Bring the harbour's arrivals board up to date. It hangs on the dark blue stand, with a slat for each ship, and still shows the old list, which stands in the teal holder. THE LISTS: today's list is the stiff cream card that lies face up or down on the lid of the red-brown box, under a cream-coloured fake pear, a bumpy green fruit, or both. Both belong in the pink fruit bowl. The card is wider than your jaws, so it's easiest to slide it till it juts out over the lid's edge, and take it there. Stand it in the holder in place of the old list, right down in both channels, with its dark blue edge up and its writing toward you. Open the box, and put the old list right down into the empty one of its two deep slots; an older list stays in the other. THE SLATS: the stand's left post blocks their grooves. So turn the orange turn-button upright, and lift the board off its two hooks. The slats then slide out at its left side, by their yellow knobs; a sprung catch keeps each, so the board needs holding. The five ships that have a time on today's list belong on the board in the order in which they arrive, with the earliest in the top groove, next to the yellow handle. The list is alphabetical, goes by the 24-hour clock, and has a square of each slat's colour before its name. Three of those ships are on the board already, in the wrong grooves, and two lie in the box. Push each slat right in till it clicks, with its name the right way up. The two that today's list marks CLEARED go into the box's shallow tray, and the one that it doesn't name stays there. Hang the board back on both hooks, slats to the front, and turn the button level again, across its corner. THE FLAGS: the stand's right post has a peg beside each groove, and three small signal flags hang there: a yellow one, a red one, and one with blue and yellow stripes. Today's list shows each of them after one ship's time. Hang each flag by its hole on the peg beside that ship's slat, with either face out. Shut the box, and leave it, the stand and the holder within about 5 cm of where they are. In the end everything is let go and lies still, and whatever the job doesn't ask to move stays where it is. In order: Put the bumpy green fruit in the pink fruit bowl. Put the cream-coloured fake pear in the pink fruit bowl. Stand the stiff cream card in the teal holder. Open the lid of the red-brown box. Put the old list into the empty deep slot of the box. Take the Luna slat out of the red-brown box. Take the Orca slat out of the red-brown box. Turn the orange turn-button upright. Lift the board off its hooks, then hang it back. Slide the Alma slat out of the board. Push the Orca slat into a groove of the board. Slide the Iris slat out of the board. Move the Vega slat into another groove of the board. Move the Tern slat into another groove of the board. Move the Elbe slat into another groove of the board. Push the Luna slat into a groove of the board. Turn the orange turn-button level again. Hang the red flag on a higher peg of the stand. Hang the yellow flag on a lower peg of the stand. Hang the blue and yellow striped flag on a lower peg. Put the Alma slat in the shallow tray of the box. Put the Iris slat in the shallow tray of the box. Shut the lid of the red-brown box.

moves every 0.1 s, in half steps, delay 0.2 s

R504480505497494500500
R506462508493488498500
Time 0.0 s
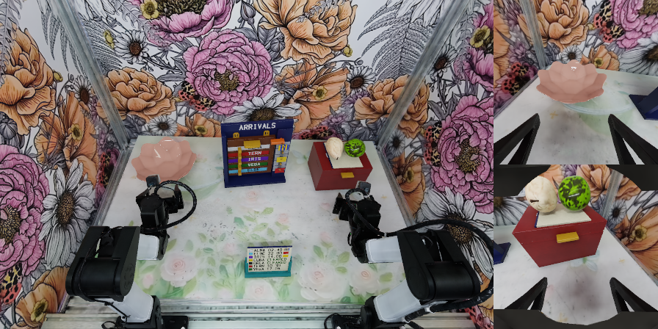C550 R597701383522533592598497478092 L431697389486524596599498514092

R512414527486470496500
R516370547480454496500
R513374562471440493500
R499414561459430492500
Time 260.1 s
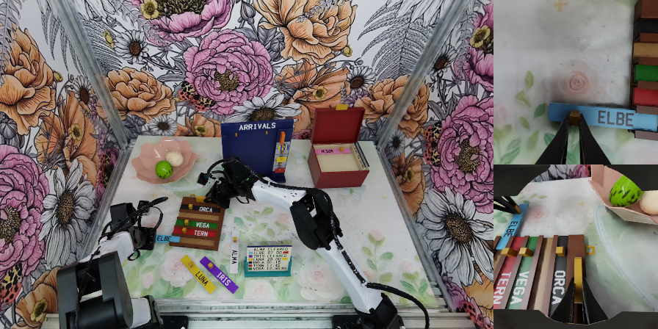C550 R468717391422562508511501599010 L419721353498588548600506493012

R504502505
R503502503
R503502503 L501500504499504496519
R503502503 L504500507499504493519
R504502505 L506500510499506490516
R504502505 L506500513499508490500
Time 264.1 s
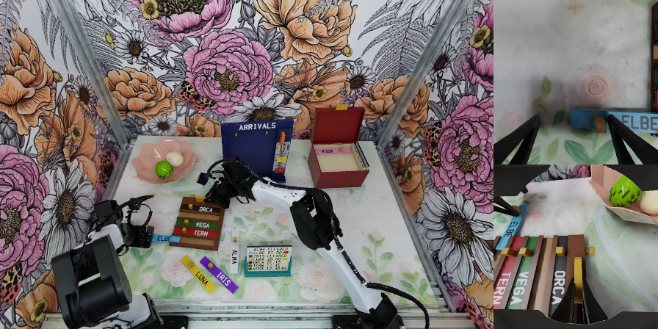C550 R468717391422562508511501599010 L411721355501588547599505489090

R504502505 L498498504
R504502505
R504502505 L498500504501500502460
R503502503 L500500503501500502460
R503502503 L500500503501500502460
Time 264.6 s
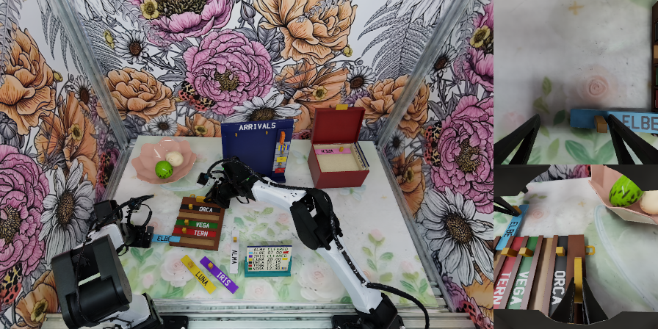C550 R468717391422562508511501599010 L411721356501588547599505489082

R503502503 L498500501501500502460
R503502503 L500500500501500502460
R503502503 L500500500500500500476
R503502503 L502502499500500500489
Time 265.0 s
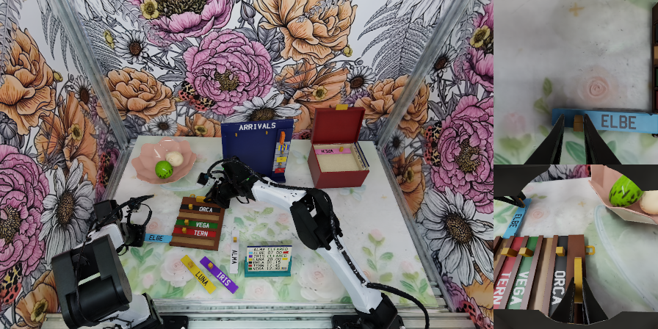C550 R468717391422562508511501599010 L411721356501588548599505489018

R504502505 L502502499500500500489
R504502505 L502502499500500500489
R503502503
R503502503 L502502496
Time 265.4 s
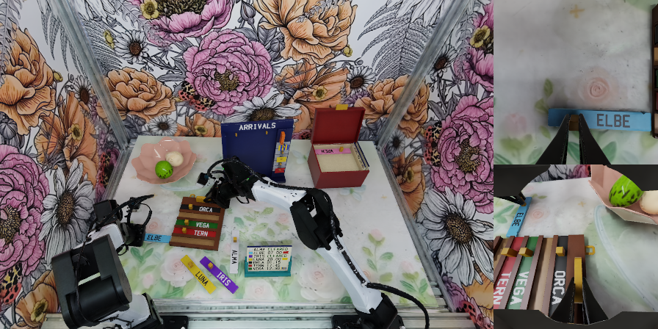C550 R468717391422562508511501599010 L411721356501588548599506489011

R503502503 L502502496
R504502505 L502502496
R503502503 L502502496
R504502505 L502502496
R503502503 L502502496
R503502503 L502502496
R503502503 L502502496
R503502503 L502502496
R504502505 L502502496
R503502503 L502502496
R503502503 L502502496
R503502503 L490500501498500494490
R504502505 L479498503497500490490
R504502505 L471484509498498488490
R503502503 L466470518499498493490
R503502503 L484470543500492494490
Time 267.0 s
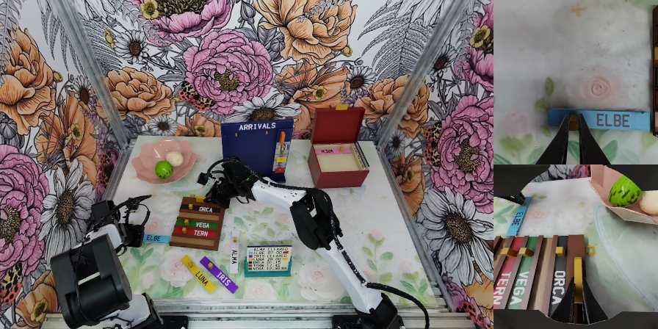C550 R468717391422562508511501599010 L409721356502588548599503490011

R503502503 L500476565502486496490
R504502505 L509486579502478496490
R503502503 L512492582500472497490
R503502503 L500488587504464499490
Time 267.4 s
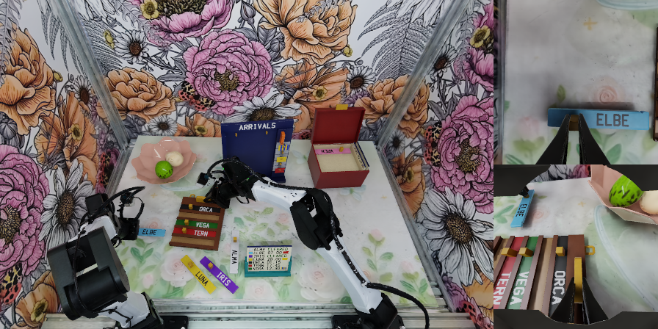C550 R468717391422562508511501599010 L407718361502588547600501493011

R503502503 L491484592507460502490
R504502505 L491488576507464502490
R503502503 L491496557507470502490
R503502503 L495502531507478502490
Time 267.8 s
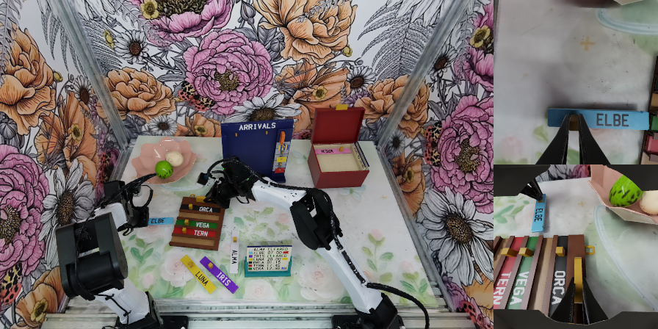C550 R468717391422562508511501599010 L411719371499589545600499504011

R503502503 L496504517507484502490
R504502505 L499502511507490502490
R504502505 L504504505504492502490
R503502503 L504500507504494502490
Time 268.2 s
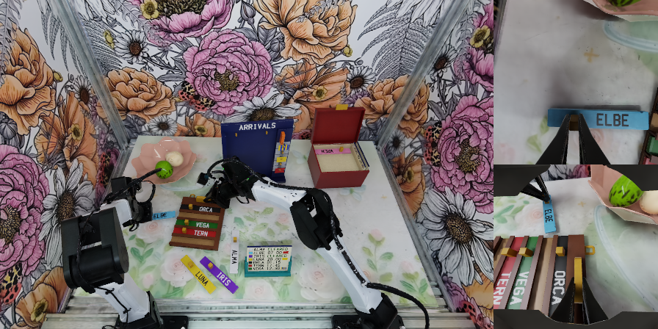C550 R468717391422562508511501599010 L412721374495589546599499512011

R503502503 L501498507504494502490
R503502503 L501498507
R503502503 L501498504
R503502503 L501498504
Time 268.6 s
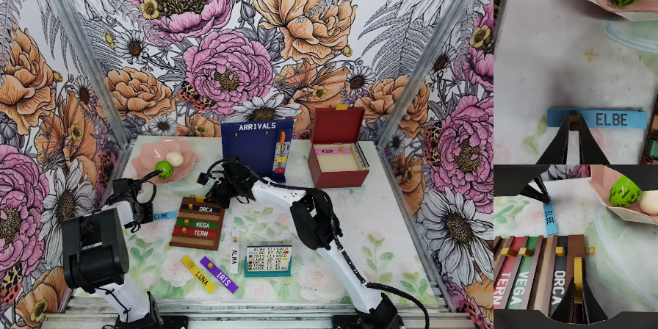C550 R468717391422562508511501599010 L412721374494588547599500514011

R504502505 L501498504
R503502503 L501498504
R503502503 L501498504
R503502503
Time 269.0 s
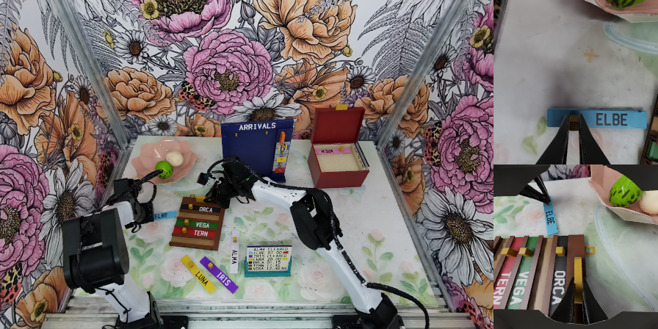C550 R468717391422562508511501599010 L413721374493588547599500515011

R504502505
R504502505 L497498503
R503502503
R503502503
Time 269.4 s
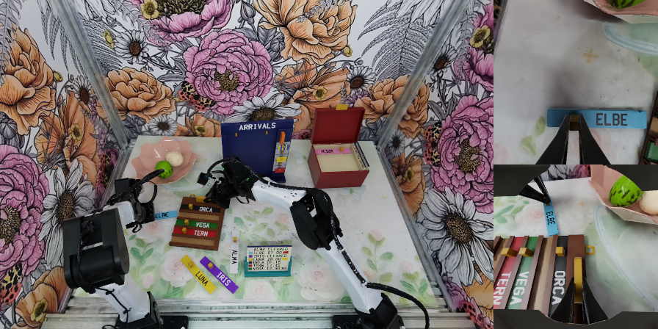C550 R468717391422562508511501599010 L413721374493588547599500516011

R503502503 L493494504
R504502505 L487488506
R503502503 L487484506500498500490
R503502503 L487480506
R503502503 L491484505
R504502505 L496488501
R503502503 L499492498
R503502503 L502496496
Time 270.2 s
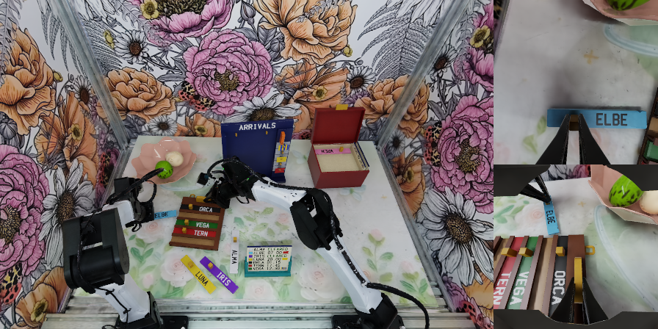C550 R468717391422562508511501599010 L413720374493588547599500516011

R503502503 L502496496
R504502505 L499494496
R504502505 L497492500
R503502503 L497490500
R503502503 L497490500
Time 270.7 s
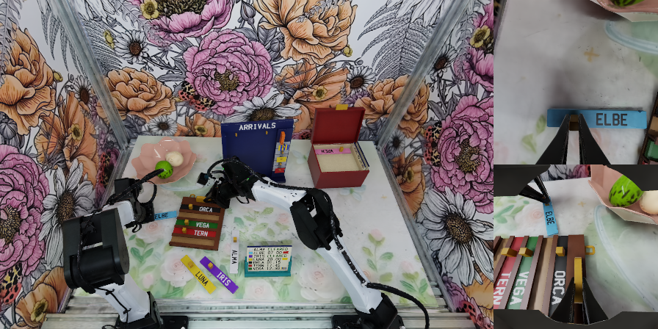C550 R468717391422562508511501599010 L413721374493588546599500516011

R503502503 L497490500
R504502505 L497492500
R503502503 L499496498
R503502503
R503502503
R503502503
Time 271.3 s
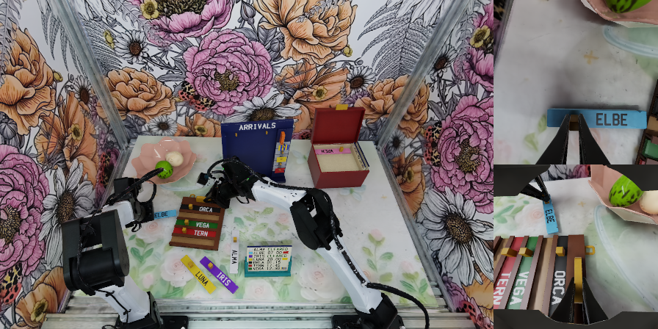C550 R468717391422562508511501599010 L413720374492588548599500516011

R503502503
R503502503
R504502505 L504500499
R504502505 L510500497
R503502503 L515500496
R503502503 L517502496
R503502503 L513500497499504498490
R504502505 L506500498499508498490
R503502503 L502500499500512500490
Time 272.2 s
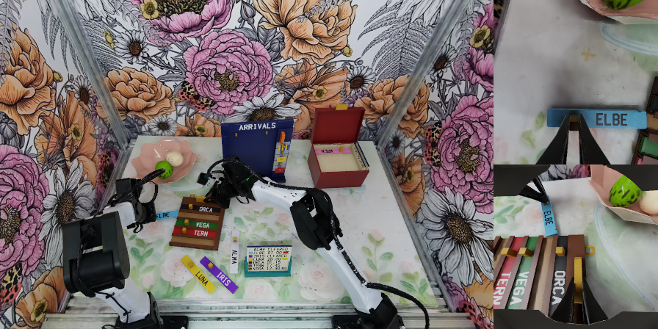C550 R468717391422562508511501599010 L414720373492588547599500516011

R503502503 L502500499500516500490
R503502503 L506498500500520500490
R504502505 L508498504502520499490
R503502503 L513496510502522499490
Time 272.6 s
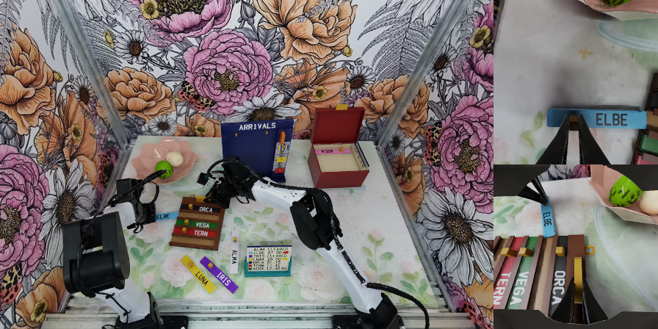C550 R468717391422562508511501599010 L415720373493588547599500513011

R503502503 L519496513500524497490
R503502503 L523498515497526497490
R503502503 L528498518497528497490
R503502503 L531502518496526495490
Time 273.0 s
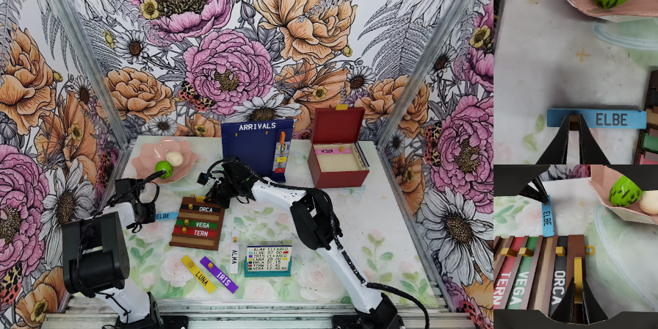C550 R468717391422562508511501599010 L414719374494587549600502508011

R503502503 L530508517495526494490
R504502505 L533510517496524493490
R504502505 L535512517496524493490
R503502503 L538510517496524493490
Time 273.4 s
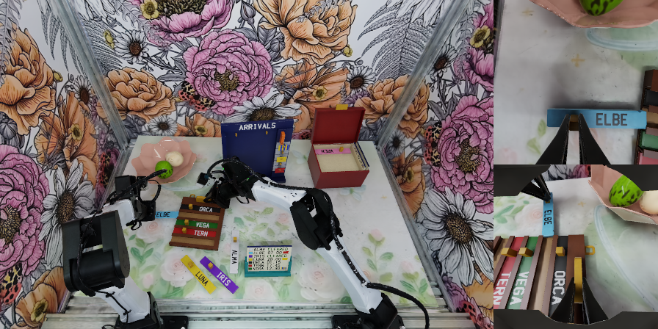C550 R468717391422562508511501599010 L415718376496587549600504501011

R503502503 L538510517496524493490
R503502503 L533510514497520490490
R503502503 L527510511497516490490
R503502503 L522508507496514493490
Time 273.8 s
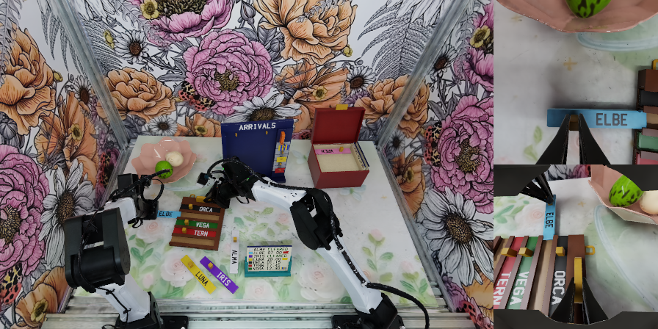C550 R468717391422562508511501599010 L417718378499587549600504495011

R503502503 L521508506496512493490
R504502505 L521508506496512493490
R504502505 L521508506496512493490
R504502505 L520506504498510494490
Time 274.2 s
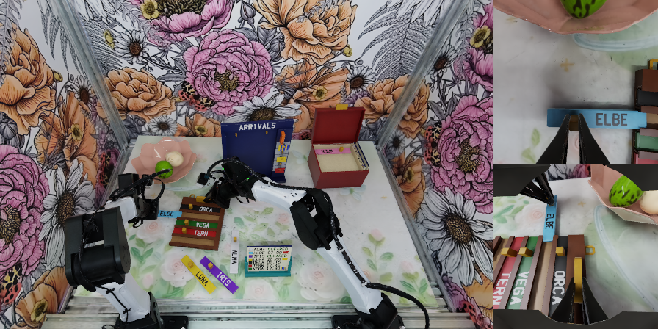C550 R468717391422562508511501599010 L418719378501587549600503494011

R503502503 L511504501499506496490
R503502503 L506502500
R503502503 L504502499
R503502503
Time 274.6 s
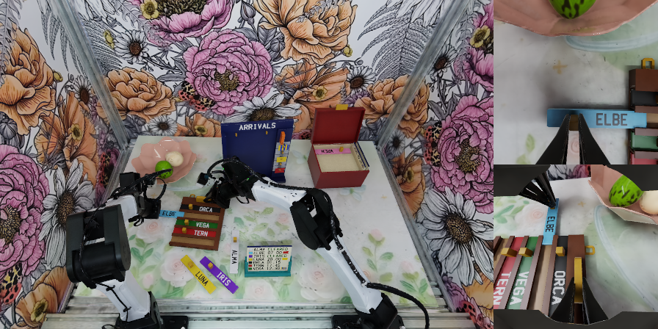C550 R468717391422562508511501599010 L420719379504588548599501490011

R503502503
R503502503
R503502503 L503506497500502500514
R503502503 L507510496500502500509
R503502503 L525512495499502498507
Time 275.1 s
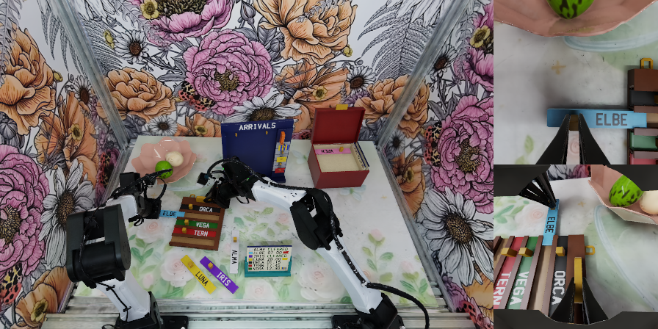C550 R468717391422562508511501599010 L420719379505588548599500489011

R504504505 L532512494499498498500
R504502505 L546512492499496496500
R504502505 L555510490499492493500
R503502503 L574512485497494487500
